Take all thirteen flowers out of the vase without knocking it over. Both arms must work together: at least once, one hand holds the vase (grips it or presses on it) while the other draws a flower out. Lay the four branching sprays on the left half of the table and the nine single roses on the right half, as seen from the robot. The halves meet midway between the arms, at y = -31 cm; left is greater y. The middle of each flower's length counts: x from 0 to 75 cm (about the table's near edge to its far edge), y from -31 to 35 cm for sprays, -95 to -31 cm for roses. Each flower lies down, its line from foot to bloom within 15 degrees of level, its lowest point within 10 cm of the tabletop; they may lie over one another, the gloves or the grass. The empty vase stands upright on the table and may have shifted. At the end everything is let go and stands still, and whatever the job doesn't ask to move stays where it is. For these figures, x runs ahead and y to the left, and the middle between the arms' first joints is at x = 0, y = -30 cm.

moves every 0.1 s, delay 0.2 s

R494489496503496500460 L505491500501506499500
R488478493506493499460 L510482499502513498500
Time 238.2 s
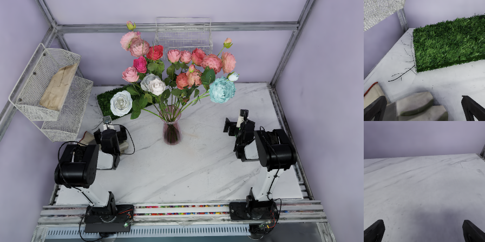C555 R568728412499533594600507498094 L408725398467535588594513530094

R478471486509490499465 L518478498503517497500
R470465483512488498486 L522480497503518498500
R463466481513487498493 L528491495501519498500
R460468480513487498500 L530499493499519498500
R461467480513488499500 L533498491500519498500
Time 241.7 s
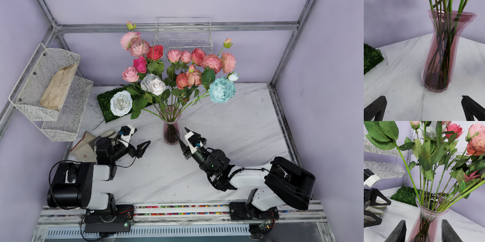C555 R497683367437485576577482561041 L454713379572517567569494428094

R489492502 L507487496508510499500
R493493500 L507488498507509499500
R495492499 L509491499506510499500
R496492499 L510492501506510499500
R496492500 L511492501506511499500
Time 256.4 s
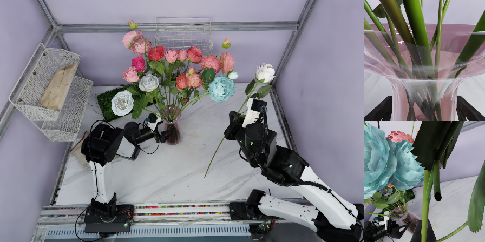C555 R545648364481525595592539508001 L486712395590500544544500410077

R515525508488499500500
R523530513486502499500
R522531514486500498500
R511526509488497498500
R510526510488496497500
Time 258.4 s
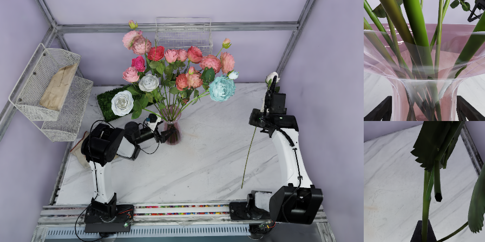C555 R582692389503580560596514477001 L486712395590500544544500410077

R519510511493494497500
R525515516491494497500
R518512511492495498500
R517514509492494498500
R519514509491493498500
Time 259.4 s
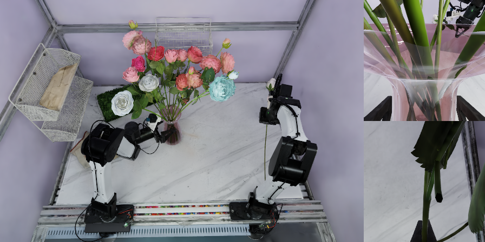C555 R598711398504593536599501484001 L486712395590500544544500410077

R521517505491494500500
R519519501490494500500
R520519501489493500500
R526524505488493500500
R521520500490495501500
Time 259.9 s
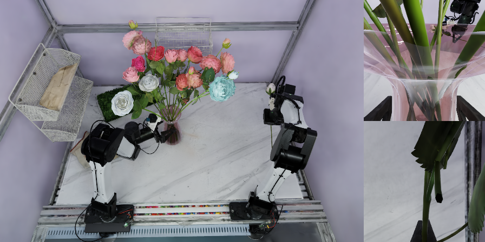C555 R607722403503597523600499492001 L486712395590500544544500410077

R519523496489495502500
R517521496490495502500
R519523500490494502500
R514518497492496502500
R510515494493497502500
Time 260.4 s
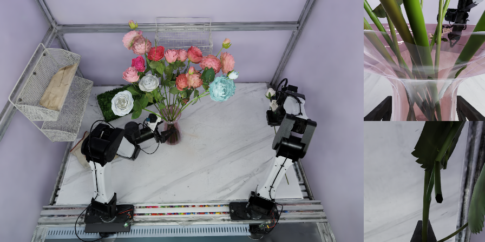C555 R615734405501599512600499498001 L486712395590500544544500410077

R507511494494498502500
R508511496495498502500
R508512496495498502500
R506510494495499502500
R505507495497499502500
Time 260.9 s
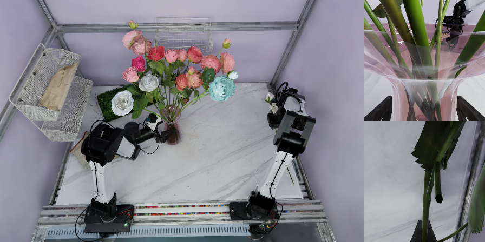C555 R617740405501600507600499501001 L486712395590500544544500410077

R504505496
R504505497498500501500
R504508496497500501500
R504510495496500502500
R503508496497500502500
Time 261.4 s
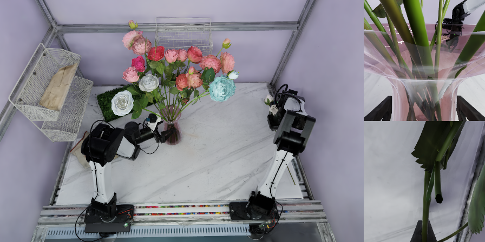C555 R618742405501600506600499502001 L486712395590500544544500410077

R503504496
R503499498
R503498497
R503498497
R503498497
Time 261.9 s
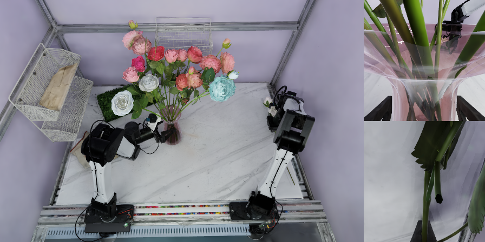C555 R618745404500600504600500502001 L486712395590500544544500410077

R502498497
R501499497
R499501496
R498501497
R498501498
hold
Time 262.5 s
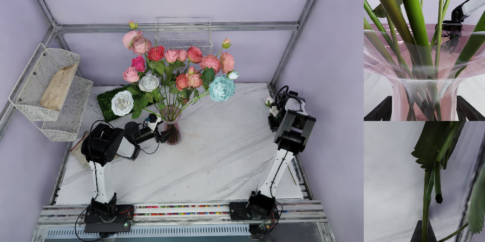C555 R619744404500600503600500502001 L486712395590500544544500410077

hold
hold
R500500501500500500526
R500500501500500500526
R500500501500500500518
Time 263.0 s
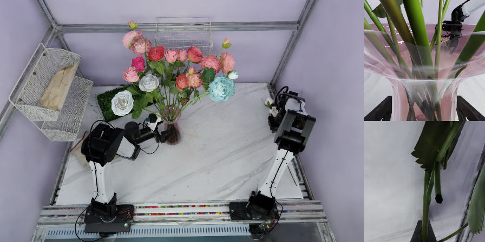C555 R619744403500600503600500502009 L486712395590500544544500410077

hold
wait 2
R498487499503499500500
R497474498506497500500
R488456496511493501500
R479438493517489502500
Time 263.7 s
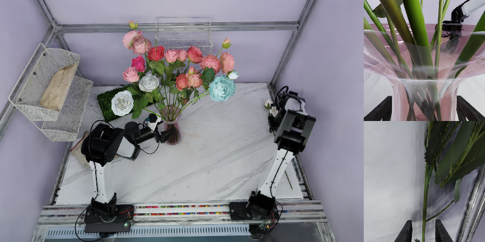C555 R619744403500600503600500502026 L486712395590500544544500410077

R467432491522486503500
R458436492525485503500
R454453492524485503514
R453467495522486503514
R455475499520487503508
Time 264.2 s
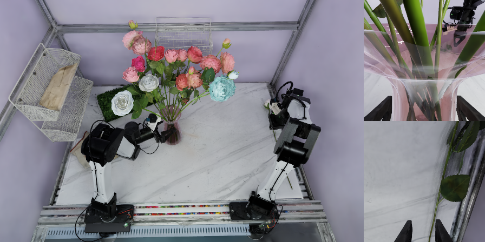C555 R609724396495598521599501515033 L486712395590500544544500410077

R457476501521488503500
R457475500522489503500
R456474499522489503500
R455474499522489503500
R455475500522490503500
